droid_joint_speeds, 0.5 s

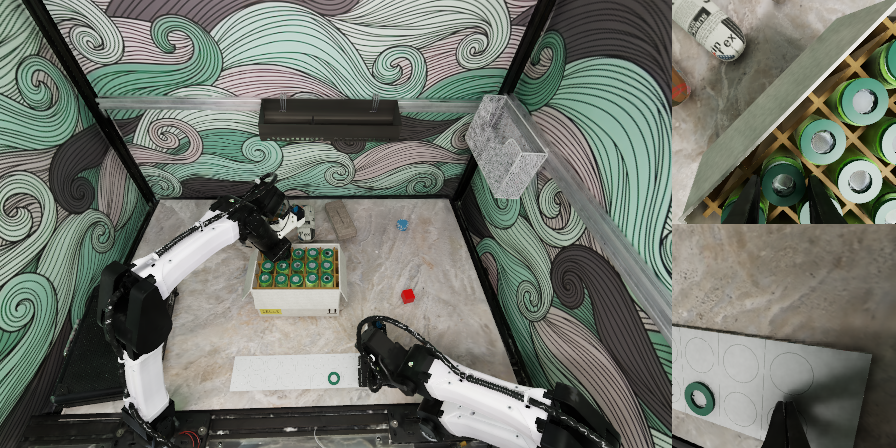R joints 51 53 17 -31 1 49, 118 -161 17, 26 30 -92, 8 -96 -29, 0. L joints -30 112 103 -60 6 13, 383 53 163, 25 -27 -93, -72 -70 1, 30. Camera -117 -58 865, 65 -4 -76, -3 -100 2

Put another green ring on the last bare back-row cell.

[-0.01, 0.00, 0.00, 0.00, 0.00, 0.00, 1.00, 0.00, 0.00, 0.00, 0.00, 0.00, 0.00, 0.69]
